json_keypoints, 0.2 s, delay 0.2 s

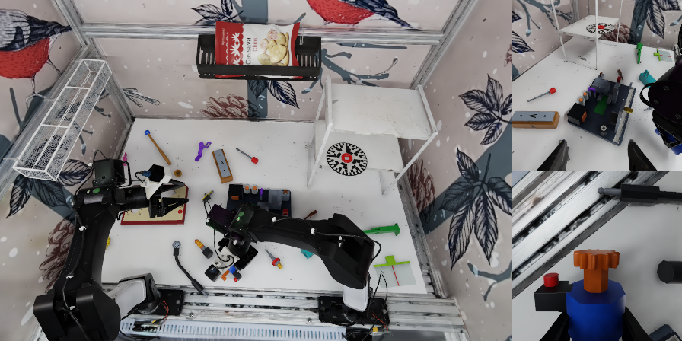R 111 56 71, -22 20 -95, 62 78 1, 42. L 248 199 252, 35 -87 -35, -93 -38 1, 51. Camera -108 -19 932, 54 2 -84, 4 -100 0
{"right": {"points": [137.9, 32.5, 185.2, 91.8, 31.9, 70.2, 130.3, 80.2, 71.1]}, "left": {"points": [205.2, 303.4, 294.2, 214.9, 186.0, 252.2, 280.2, 212.8, 251.6]}}

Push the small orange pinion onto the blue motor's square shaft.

{"right": {"points": [132.6, 39.8, 157.3, 101.6, 49.1, 41.3, 114.2, 64.7, 40.9]}, "left": {"points": [209.2, 325.8, 297.2, 225.5, 212.7, 246.2, 285.1, 249.0, 234.0]}}
